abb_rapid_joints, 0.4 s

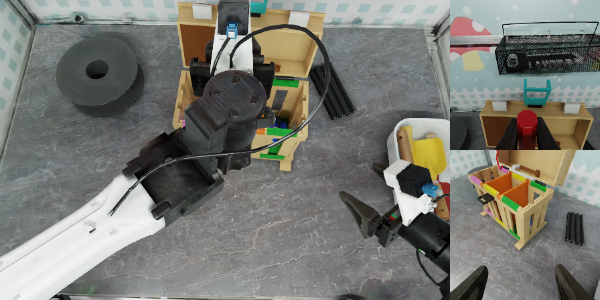R joints -6 40 32 -25 -41 -24, 251 -225 206, 71 57 -41, 63 -78 1, 74. L joints -50 100 90 5 -48 -4, 420 -2 373, 100 -3 -8, -3 -100 1, 18. Camera 122 1 729, 33 2 -94, 3 -100 -1
T_ROB_R: MoveAbsJ [-6.2,40.0,32.3,-25.4,-40.6,-23.9], vmax, fine, tool0;
T_ROB_R: g_MoveTo 73.8;
T_ROB_L: MoveAbsJ [-50.3,99.8,89.6,5.1,-47.7,-4.0], vmax, fine, tool0;
T_ROB_L: g_MoveTo 17.5;

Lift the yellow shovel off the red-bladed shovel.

T_ROB_R: MoveAbsJ [-13.9,51.3,38.7,-35.6,-46.2,-46.0], vmax, fine, tool0;
T_ROB_R: g_MoveTo 64.1;
T_ROB_L: MoveAbsJ [-47.3,87.2,78.5,2.7,-41.0,-3.4], vmax, fine, tool0;
T_ROB_L: g_MoveTo 0.0;
